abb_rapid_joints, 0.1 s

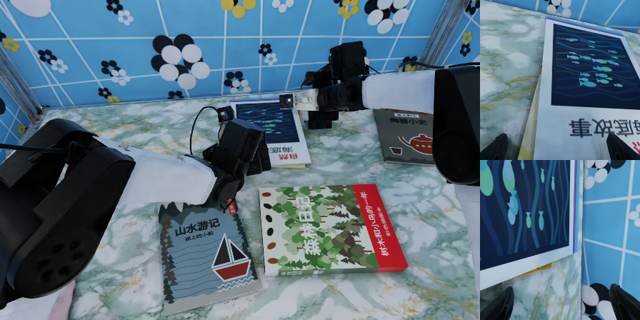R joints 6 138 104 -8 -11 -85, 624 -206 52, 71 25 -66, 68 -1 73, 93. L joints -40 131 81 13 -25 -32, 483 -16 32, 81 -15 -56, -4 -98 21, 93. Camera 21 3 542, 65 -2 -76, -7 -100 -3
T_ROB_R: MoveAbsJ [6.4,138.3,104.0,-7.7,-10.6,-85.2], vmax, fine, tool0;
T_ROB_R: g_MoveTo 92.6;
T_ROB_L: MoveAbsJ [-39.9,131.1,80.9,13.5,-24.5,-32.2], vmax, fine, tool0;
T_ROB_L: g_MoveTo 93.2;

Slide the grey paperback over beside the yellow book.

T_ROB_R: MoveAbsJ [6.5,134.7,105.3,-6.9,-11.3,-85.7], vmax, fine, tool0;
T_ROB_R: g_MoveTo 93.2;
T_ROB_L: MoveAbsJ [-39.8,128.8,81.1,14.9,-24.7,-32.2], vmax, fine, tool0;
